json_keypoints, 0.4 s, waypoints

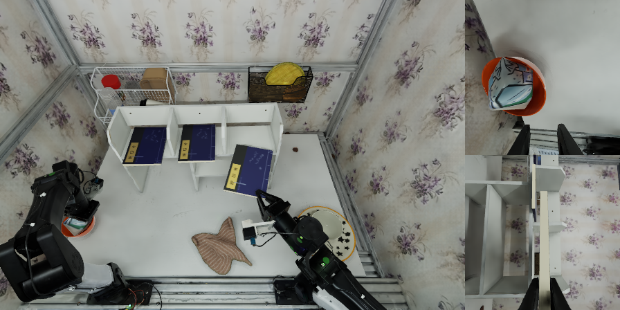R 215 -146 269, 82 57 6, -6 0 100, 9. L 212 451 123, 3 23 -97, -20 -95 -24, 25. Camera -138 -65 864, 65 0 -76, 0 -100 0
{"right": {"points": [116.4, -214.3, 262.1, 215.5, -145.6, 254.3, 213.6, -145.7, 283.2]}, "left": {"points": [208.4, 422.5, 239.3, 207.9, 429.2, 117.4, 216.8, 472.0, 128.0]}}

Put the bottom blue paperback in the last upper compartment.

{"right": {"points": [136.1, -227.4, 273.2, 224.0, -145.2, 270.2, 222.7, -145.5, 290.2]}, "left": {"points": [208.5, 422.5, 239.4, 207.9, 428.7, 117.4, 217.0, 472.5, 128.3]}}
